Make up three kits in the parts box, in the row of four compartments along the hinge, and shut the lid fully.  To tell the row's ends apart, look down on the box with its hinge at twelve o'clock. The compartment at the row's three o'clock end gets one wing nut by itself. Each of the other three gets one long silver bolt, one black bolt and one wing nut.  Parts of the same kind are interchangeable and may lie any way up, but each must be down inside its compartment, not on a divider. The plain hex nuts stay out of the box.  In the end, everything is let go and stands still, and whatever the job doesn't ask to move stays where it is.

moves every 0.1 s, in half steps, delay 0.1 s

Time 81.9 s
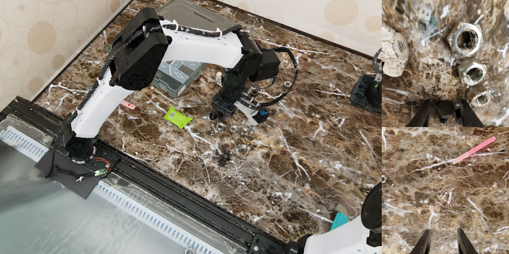C563 R610642337519591536588500453031 L527674347493599492443489419036

hold
hold
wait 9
L498498501500500500473
L498498501500500500473
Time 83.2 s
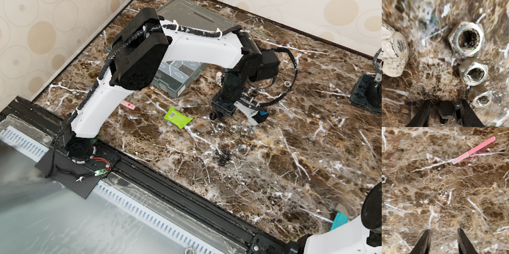C563 R610642337519591536588500453031 L527674347493599492443489419030

L500498500500500500486
L500498500500500500491
L500498500500500500491
L500498500500500500491
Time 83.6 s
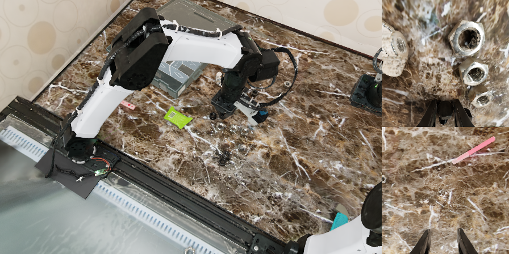C563 R610642337519591536588500453031 L527674347492599492443489419020

L500484500
L500470500
L498428501
L503388505
L497362520502500495490
L480354530503500496490
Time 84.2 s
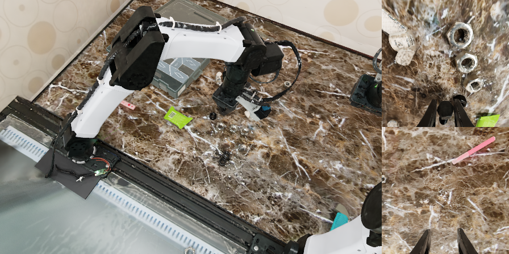C563 R610642337519591536588500453031 L527666348492599492443489418020

L455374550503502498490
L439390568
L423418593505504497490
L419440614509506495490
